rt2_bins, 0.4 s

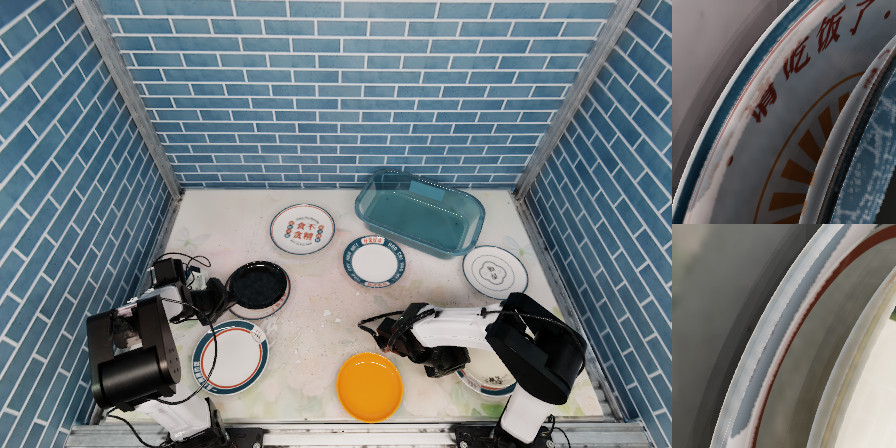R 170 -244 32, 13 -69 -71, 12 -70 70, 4. L 327 311 38, 46 -53 -71, 44 -56 70, 4. Camera -121 60 890, 63 -1 -77, -1 -100 1

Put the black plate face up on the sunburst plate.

0 128 128 128 128 128 128 255 127 128 128 128 128 128 255
